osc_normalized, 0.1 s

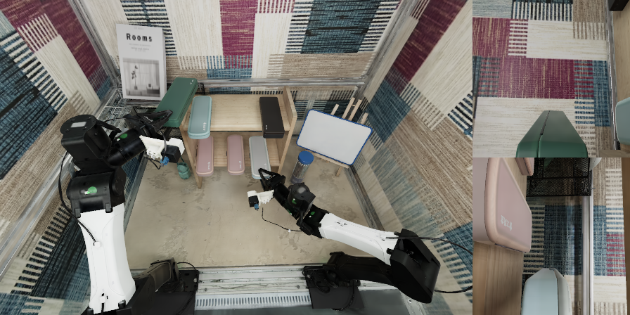R 311 -45 272, 83 56 -4, 3 3 100, 19. L 291 221 568, 76 -65 -1, -2 0 -100, 26. Camera -106 58 904, 62 -1 -79, -3 -100 -1

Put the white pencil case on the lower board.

[0.055, -0.028, -0.048, 0.000, 0.002, -0.013, 1.00, 0.000, 0.000, 0.000, 0.000, 0.000, 0.000, 1.00]
